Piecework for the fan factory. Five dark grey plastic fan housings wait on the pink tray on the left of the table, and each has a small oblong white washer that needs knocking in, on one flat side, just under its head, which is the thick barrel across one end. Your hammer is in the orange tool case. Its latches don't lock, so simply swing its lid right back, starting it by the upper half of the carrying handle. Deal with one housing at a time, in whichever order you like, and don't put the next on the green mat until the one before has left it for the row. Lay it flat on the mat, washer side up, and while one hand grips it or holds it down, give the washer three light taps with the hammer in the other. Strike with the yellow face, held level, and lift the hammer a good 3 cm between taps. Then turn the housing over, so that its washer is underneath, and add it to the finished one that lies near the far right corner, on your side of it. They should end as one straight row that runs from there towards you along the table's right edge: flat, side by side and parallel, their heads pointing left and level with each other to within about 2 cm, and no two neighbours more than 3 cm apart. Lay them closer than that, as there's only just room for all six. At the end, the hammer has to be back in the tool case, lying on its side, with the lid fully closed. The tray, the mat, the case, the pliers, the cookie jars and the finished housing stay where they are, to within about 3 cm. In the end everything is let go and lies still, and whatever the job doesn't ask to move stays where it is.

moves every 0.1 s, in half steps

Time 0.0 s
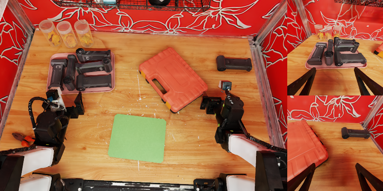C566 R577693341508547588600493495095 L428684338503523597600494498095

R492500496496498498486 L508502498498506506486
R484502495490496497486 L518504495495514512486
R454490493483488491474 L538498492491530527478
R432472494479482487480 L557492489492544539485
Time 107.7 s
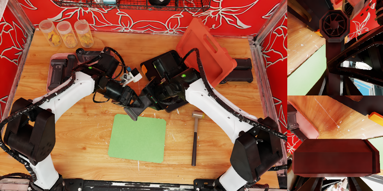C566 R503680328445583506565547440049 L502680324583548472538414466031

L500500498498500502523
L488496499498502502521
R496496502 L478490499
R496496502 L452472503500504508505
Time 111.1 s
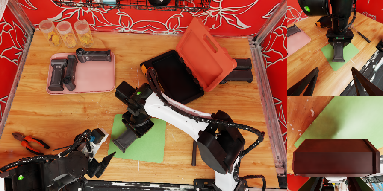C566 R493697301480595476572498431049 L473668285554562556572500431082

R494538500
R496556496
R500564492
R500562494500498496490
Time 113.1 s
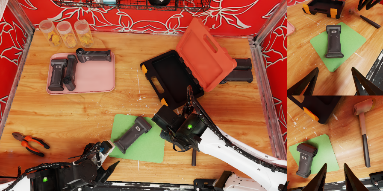C566 R529689297497597523591512459041 L474694281557564552567500426082

R643510514575460452500 L502492506502494496500
R629510517570466454500 L502492506502496498500
R589508519552474463500 L502494506
R563508518538482470500 L502494504
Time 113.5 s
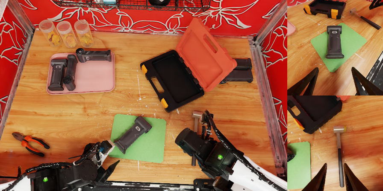C566 R551692295508584554598503480041 L474694282556564553568500427082

R529500520525490481500 L502494502
R515502517517494485500 L502494502
R507500514512496491500 L502494502
R505504510510496493500 L502494500
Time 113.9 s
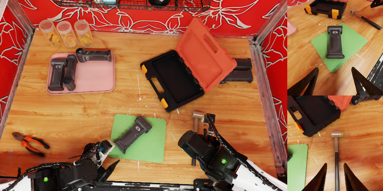C566 R553691296511580559598500482041 L474694282556564553569500427082

R504506508508496494500 L502494500
R504506506506498494500 L502494500
R504504506506498496500 L502494500
R500500506
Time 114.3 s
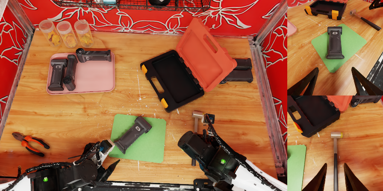C566 R554692297512578561599498483041 L475693282556563553569500427082

hold
hold
hold
hold
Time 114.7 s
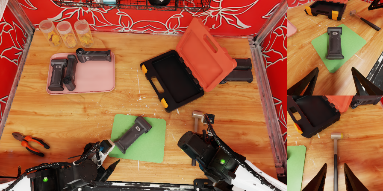C566 R554692297512577562599498483041 L475693282556563553569500427082

hold
R498508502 L506504504500500498500
R496516508500498502500 L512504507502500496500
R497538516 L527516519
R495556524 L536526528502500494500
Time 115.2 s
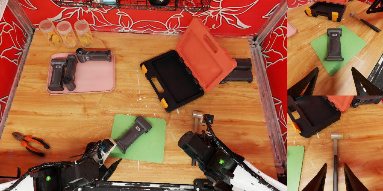C566 R555696298513577562599497484041 L477693284556563554570500428082

R495566524 L540542536
R489564523502498508500 L542546536502502494500
R483546517503496512500 L542538530504504492500
R479530513505496512500 L540528526503506490500
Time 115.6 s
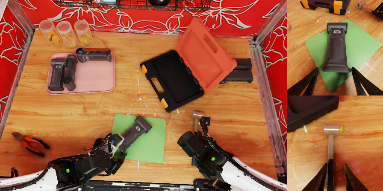C566 R557707299517578560598492483041 L480702289551566554571502430082

R479512513503496512500 L529516518503506490500
R482508509501498510500 L519510513504506492500
R486504505500498508500 L510506503502506494500
R490504501498498506500 L504506500
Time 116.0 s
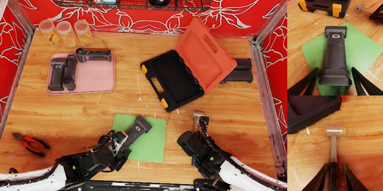C566 R556708301514577562599495483041 L484703292554563555571500429082

R492504498496498506500 L498510496
R492504498496498506500 L496514494
R492504498496498506500 L494516494
R494502498 L492516494
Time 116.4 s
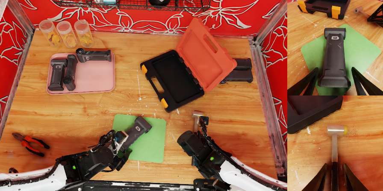C566 R555708301513577562599496484041 L485703292556563555570500429082

R496502498 L492514494
L494510496
L498504498
hold
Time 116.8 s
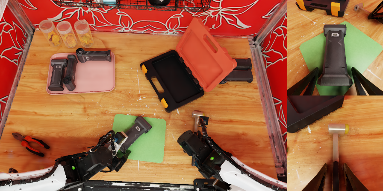C566 R555709301511578561599498485041 L484705291556564553569500428082

hold
hold
R500500500500500498460 L500500500500498500460
R500500500500500498460 L500500500500498500460
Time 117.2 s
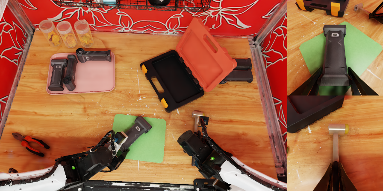C566 R555709301511578561599498485018 L484705291556563553569500428064

R500500500500500498482 L500500500500498500460
R500500500500500498489 L498500500500498500460
R500500500500502500489 L498500500500498502460
R502500500500502500489 L498500500500498502460
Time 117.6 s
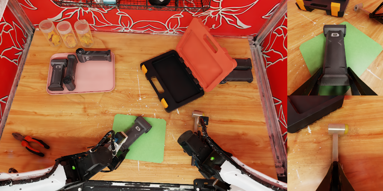C566 R555709301511578561599498485012 L484705292556563554569500428062

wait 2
R504494498500500498490
R506488496498500496490 L498500502
R502462496496500498490 L498502500
R500438496494500502490 L498504500498500502490
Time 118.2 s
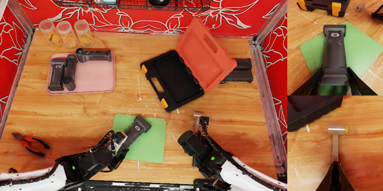C566 R556707299513580559599495485012 L484705292555563554570500429062

R476410503493498522490 L500506500496500504490
R455394511492496540490 L500508500494502506490
R427398514487494563490 L500508498494502506490
R406410511482490577490 L500510496494502506490
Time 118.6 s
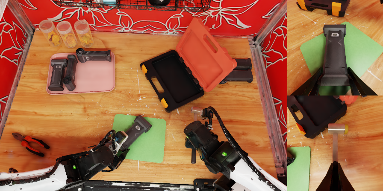C566 R551695301501583556598510484012 L484704292555564554570500429062

R388420508479482587490 L498510496494502506490
R374414509481478595490 L498510496494502506490
R364404510484472601490 L498512496494502504490
R358392512490468607490 L496512494496502504490
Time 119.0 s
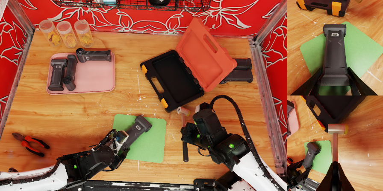C566 R538689301462584539587547483012 L485704292554565554570500429062

R362384510496462608490 L496512494496502504490
R366376506500458608490 L496510494
R382384495504450606490 L496510494
R397398480506444602490 L496510494
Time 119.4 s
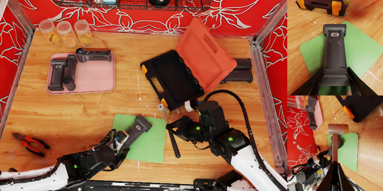C566 R524681301426562526560579485012 L485705292554565554570500429062

R420418464509440594490 L496508496
R433426456515436587490 L494508496
R447432455520438577490 L494508496
R459438454526442569490 L496506496
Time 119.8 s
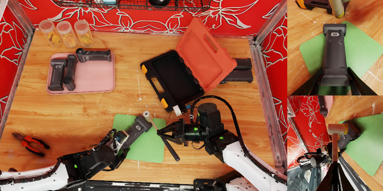C566 R516683296406535505534593486012 L485705292554565553570500429062

R470444458529450558490 L496506496
R476450461529456550490 L496506496
R482452469528464540490 L496506496
R487452475526470533490 L496504496
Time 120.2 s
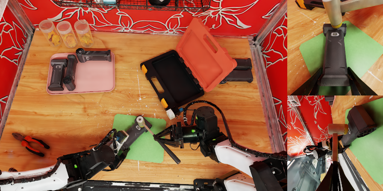C566 R513685293402519493520597489012 L485705292554565553570500429062

R493450480526476527490 L496504498
R495452482523480521490 L496504498
R497458482521482517490 L496504498
R497464482519484515490 L498504496
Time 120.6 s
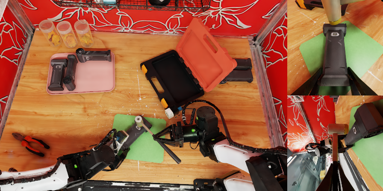C566 R513683292402516491516598492012 L485705292554566553570500429062

R497466484519486513490 L498504498
R497466484517486513490 L498504498
R497470484515488511490 L498504498
R497476488513490509490 L498504498
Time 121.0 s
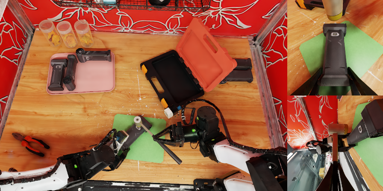C566 R512680291402512487513599498012 L485705292554566553570500429062

R500482492510494507490 L498504498
R500492496 L498504498
L498504498
L498504498
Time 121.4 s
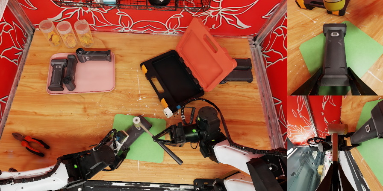C566 R512678290402510485509600502012 L485705292554566553570500429062

R500504502 L498504498
R500504502 L498504498
R500504502 L498504498
R500504504 L498504498
R500504504 L498504498
R500502504 L498504498
R500502504 L498504498
R500502504 L498504498
R500502504 L498504498
R500502502 L496504498
L498504498
L498504498
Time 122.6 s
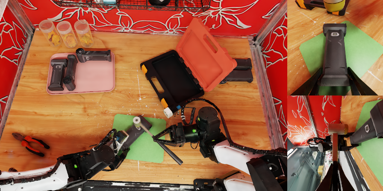C566 R512678290402510486510600502012 L485705292554566553570500429062

L498504498
L498504498
L498504498
R498530502506500502490 L498504498
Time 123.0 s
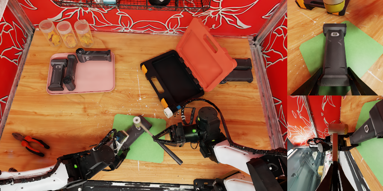C566 R512679290401510486510599501012 L485705292554566553570500429062

R496558504512500503490 L498504498
R496592502508498502490 L498504498
R498598498506498502490 L498504498
R498522500512498503490 L498504498
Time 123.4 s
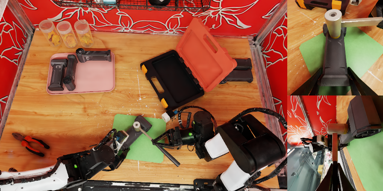C566 R512692290402510484510600502012 L485705292554566553570500429062

R500466498498502498490 L498504498
R500424498492504496490 L498504498
R500402498498502498490 L498504498
R498472500496500498490 L498504498
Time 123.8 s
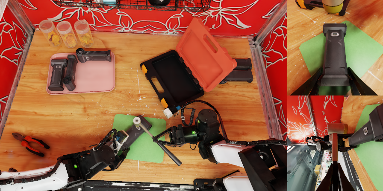C566 R512679290401508486507599510012 L485705292554566553570500429062

R496542504494500498490 L498504498
R498604502486500495490 L498504498
R500618496486500495490 L498504498
R500526496500500500490 L498504498
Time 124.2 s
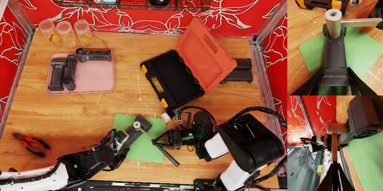C566 R512692290402510484510599503012 L485705292554566553570500429062

R500464498496502498490 L498504498
R500422498492504496490 L498504498
R500400498498502500490 L498504498
R498470500496500498490 L498504498
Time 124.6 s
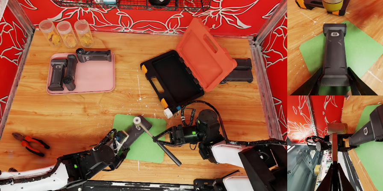C566 R512679290401508486507599511012 L485705292554566553570500429062

R496542506494500498490 L498504498
R498604504484500493490 L498504498
R500616498488500495490 L498504498
R500526496502498500490 L498504498
